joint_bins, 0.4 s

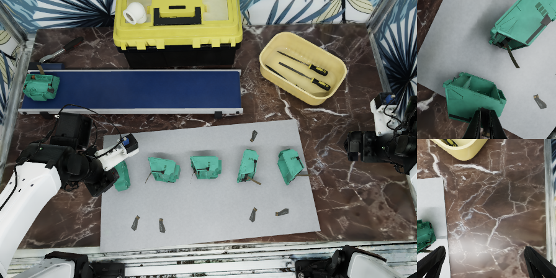R joints -19 71 54 -47 -7 -17, 283 -376 148, 43 -1 -90, -1 -100 1, 92. L joints -8 73 45 -49 12 45, 235 235 89, 17 -25 -95, -82 -58 0, 13. Camera -4 6 871, 39 -1 -92, -2 -100 0

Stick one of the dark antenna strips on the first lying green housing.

128 128 128 128 128 128 254 128 127 131 130 131 128 77
